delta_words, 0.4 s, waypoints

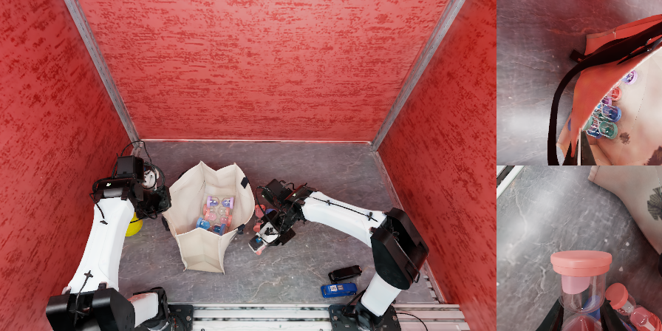R 78 793 334, -36 93 -12, -63 -14 76, 34. L -237 682 397, 24 88 41, 92 -34 20, 2. Camera 888, 2 77 63, 100 -2 0

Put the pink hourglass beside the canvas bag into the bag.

R right 8 up 40 near 3 tipaway 1 cw 1 tipleft 1 close 5 L right 0 close 2
